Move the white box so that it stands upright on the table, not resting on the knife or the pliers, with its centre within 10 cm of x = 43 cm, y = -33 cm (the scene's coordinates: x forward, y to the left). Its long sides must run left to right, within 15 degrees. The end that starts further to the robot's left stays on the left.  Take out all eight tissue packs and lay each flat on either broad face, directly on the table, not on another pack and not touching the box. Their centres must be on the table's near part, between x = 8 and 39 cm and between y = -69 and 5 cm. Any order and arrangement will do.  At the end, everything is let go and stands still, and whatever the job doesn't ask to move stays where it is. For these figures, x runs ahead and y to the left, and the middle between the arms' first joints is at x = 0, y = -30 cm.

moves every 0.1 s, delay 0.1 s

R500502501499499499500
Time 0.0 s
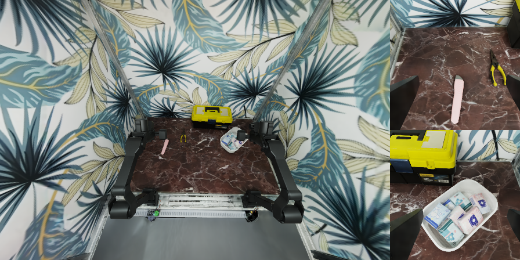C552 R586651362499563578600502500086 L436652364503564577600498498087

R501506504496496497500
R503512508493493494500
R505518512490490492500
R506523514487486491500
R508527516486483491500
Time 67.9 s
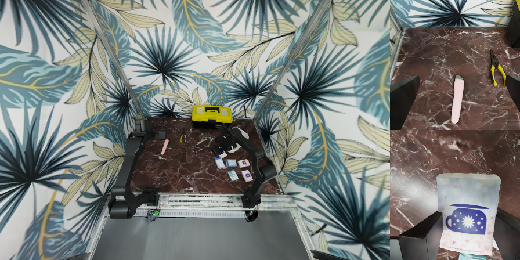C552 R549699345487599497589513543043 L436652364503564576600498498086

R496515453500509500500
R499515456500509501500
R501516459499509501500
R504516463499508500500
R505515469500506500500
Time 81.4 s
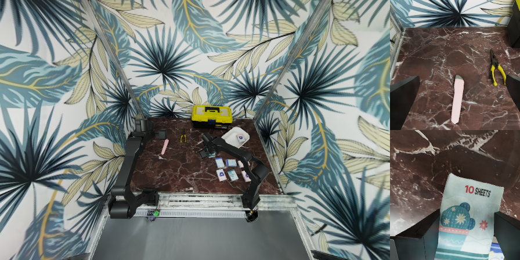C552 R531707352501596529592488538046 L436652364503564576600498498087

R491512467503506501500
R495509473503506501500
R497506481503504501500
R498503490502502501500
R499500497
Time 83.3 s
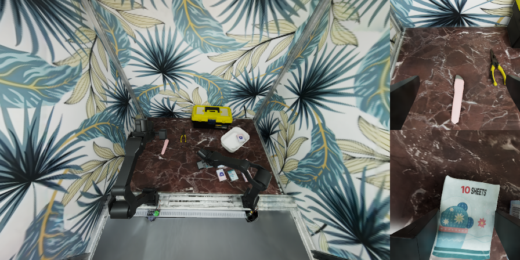C552 R527717338502594535595488528060 L436652364503564576600498498087

hold
hold
hold
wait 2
R501494500
R500488500
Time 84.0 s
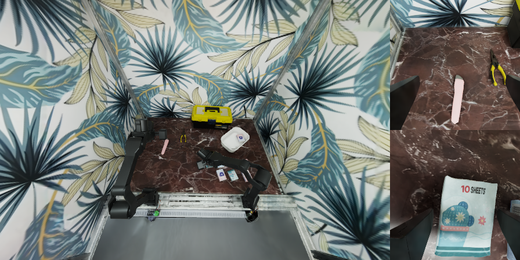C552 R528717338502594535595488528065 L436652364503564576600498498087

R500484500
R499484500
R500485500
R499491501
R500497500
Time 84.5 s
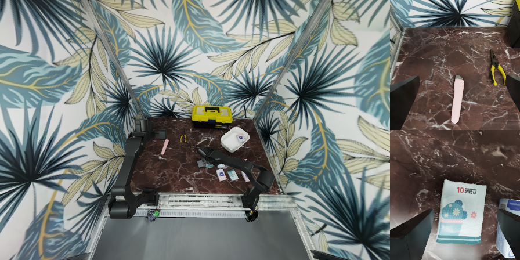C552 R527710338502594535595488528065 L436652364503564576600498498087

hold
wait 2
R500499503
R503497511499500499500
R508494522498499497500
R513491533496498496500
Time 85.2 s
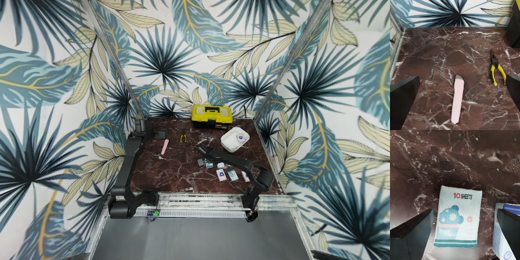C552 R528709341503594534595487528065 L436652364503564576600498498087

R521489542496498496500
R528488548495497497500
R538488552494496497500
R546486555494496497500
R555488553494496497500
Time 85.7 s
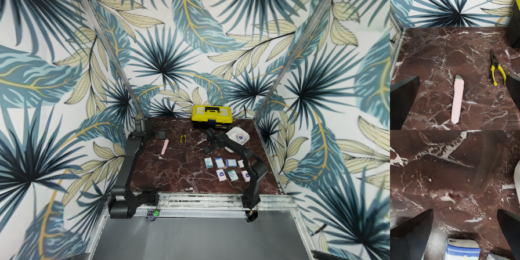C552 R542704364507596526593484534065 L436652364503564576600498498087

R562488549494496499500
R568490543494496500500
R571491537495496500500
R571492529496495500500
R568493520497496501500
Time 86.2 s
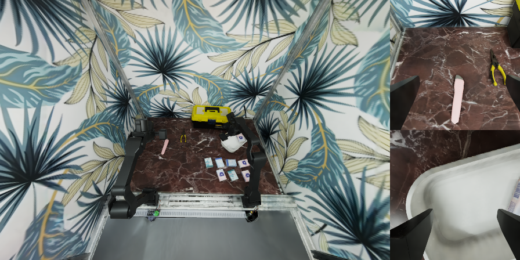C552 R576699386506598517590487541065 L436652364503564576600498498087

R561495513498497501500
R551496508498497501500
R537497504499497501500
R522499502
R507500501
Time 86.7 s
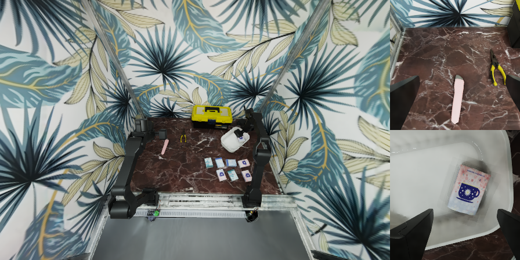C552 R602697391503599515588490546065 L436652364503564576600498498087

hold
hold
hold
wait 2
R501506500499504500500
R501512501498507499500
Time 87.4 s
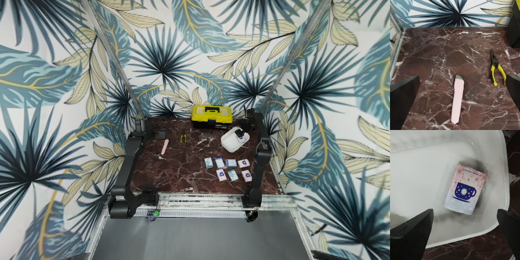C552 R602697391503599515589491546065 L436652364503564576600498498087

R501515502498508498500
R501511501499506499500
R501510501499506499500
R501513502499508499500
R500515502499509498500
